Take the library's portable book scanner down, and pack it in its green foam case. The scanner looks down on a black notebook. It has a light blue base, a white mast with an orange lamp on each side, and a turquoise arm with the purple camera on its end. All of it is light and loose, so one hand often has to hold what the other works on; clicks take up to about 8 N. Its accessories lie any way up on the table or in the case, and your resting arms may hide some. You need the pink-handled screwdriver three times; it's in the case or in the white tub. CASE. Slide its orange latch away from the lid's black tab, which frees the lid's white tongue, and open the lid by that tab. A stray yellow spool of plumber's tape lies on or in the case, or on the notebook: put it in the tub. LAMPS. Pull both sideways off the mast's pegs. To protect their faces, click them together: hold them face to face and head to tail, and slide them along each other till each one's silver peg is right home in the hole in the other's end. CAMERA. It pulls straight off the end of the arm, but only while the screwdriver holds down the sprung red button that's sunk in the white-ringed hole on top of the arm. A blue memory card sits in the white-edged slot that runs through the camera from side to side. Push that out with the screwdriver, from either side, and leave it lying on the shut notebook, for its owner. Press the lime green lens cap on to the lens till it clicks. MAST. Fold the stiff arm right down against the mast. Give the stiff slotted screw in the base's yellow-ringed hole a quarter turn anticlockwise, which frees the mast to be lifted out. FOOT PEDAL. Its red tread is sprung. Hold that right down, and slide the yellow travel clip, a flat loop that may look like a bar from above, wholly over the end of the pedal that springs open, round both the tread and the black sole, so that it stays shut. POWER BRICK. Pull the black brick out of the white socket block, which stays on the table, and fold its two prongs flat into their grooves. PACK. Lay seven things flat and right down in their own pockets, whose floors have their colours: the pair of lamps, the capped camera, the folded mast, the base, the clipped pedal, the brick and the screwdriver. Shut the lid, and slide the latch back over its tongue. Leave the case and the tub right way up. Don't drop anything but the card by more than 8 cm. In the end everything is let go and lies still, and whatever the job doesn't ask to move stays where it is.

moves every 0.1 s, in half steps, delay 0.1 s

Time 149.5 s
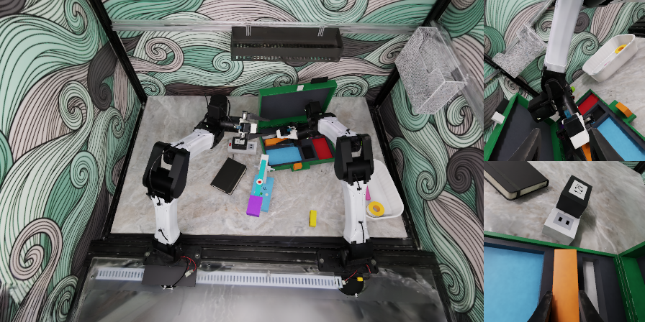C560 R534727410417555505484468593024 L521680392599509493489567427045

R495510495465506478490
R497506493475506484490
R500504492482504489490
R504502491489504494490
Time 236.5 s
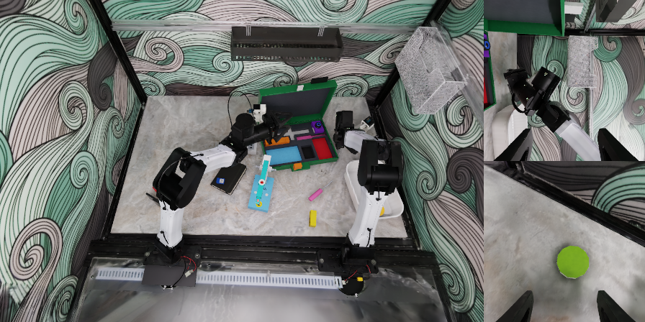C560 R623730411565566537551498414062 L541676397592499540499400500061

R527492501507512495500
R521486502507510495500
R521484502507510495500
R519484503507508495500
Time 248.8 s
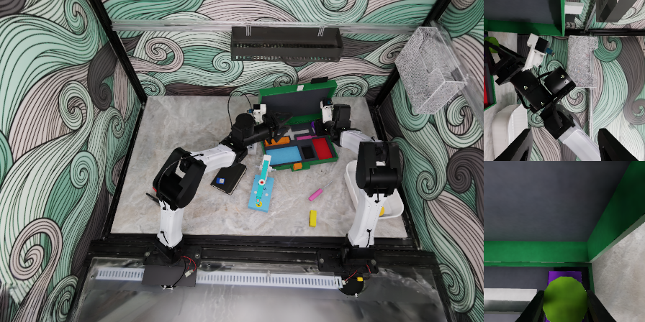C560 R583722432488563577599499516039 L541676397592499540499400500061

R500496500
R500496500
R500496500
R494500501
R490504500502500500490
R488506500
R492504501
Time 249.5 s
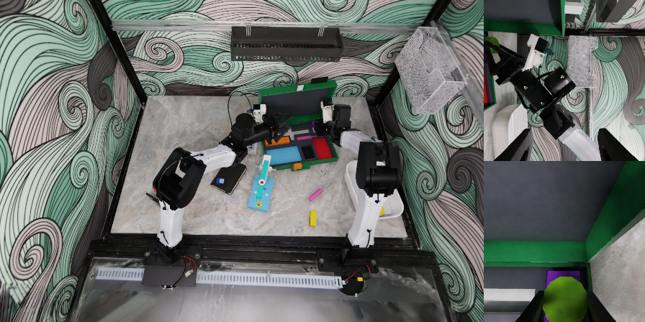C560 R583722431489562577599499515039 L541676397592499540499400500061

R494500503
R493500503
R493500503
R492502501
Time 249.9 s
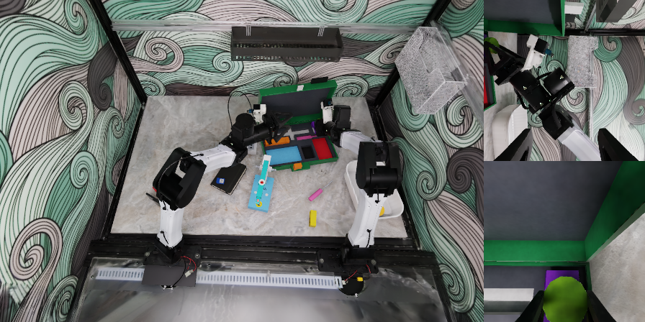C560 R583722432489562578599499515039 L541676397592499540499400500061

R492502501
R494502501
R494502501
R494504501
R496504501
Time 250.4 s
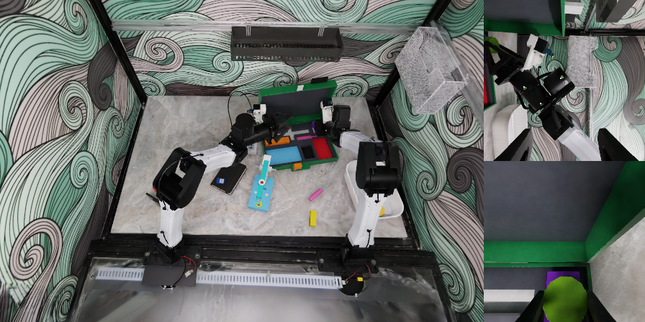C560 R583722432489562578599498515039 L541676397592499540499400500061

hold
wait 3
R502506500
R500508500
R500514500
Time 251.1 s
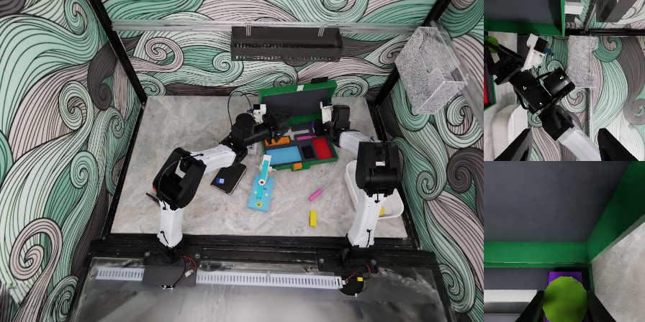C560 R582722432489561578599499515039 L541676397592499540499400500061

R500518500
R502526498
R502534498
R501536496
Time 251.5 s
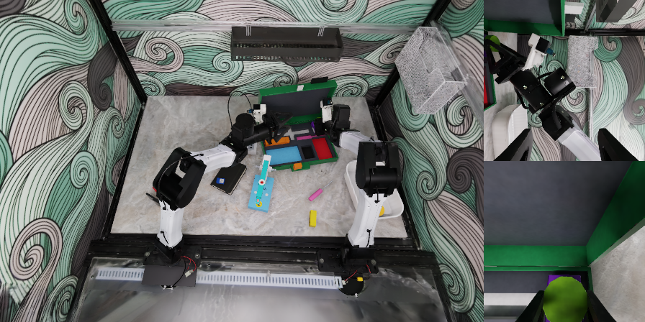C560 R582721433489560579599498515039 L541676397592499540499400500061

R501544494
R500546492
R500540492
R500534492
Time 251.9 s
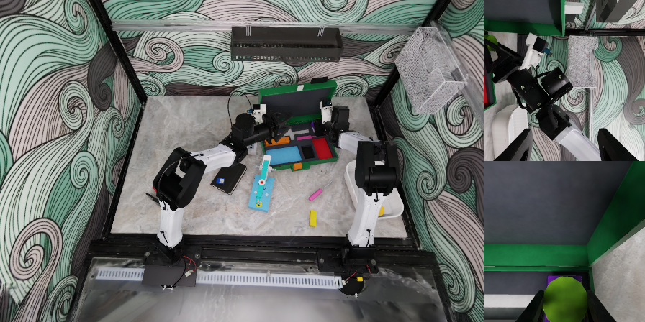C560 R582723433489559580599498515039 L541676397592499540499400500061

R500534492494498499490
R500534492494498499490
R500534490494498499490
R502534489492500500490
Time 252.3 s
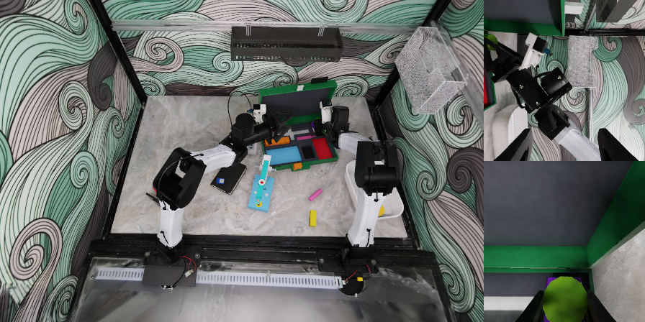C560 R582723433489558580599498515039 L541676397592499540499400500061

R502534487492500500490
R502534487490500500490
R501534486490500500490
R501534486488500500490
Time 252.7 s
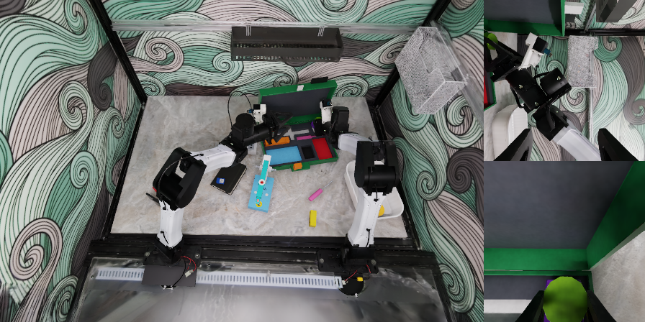C560 R582723434489557582599498515039 L541676397592499540499400500061

R501534486488500500490
R501532486488500500490
R501532486488500500490
R501532486488500500490
R501524484488500500490
R501516484488500500490
R501508484490500500490
R501500484490500500490
R499492482490500500490
R499484482490500500490
R499484482490500500490
R499482484492500500490
R499482484492500500490
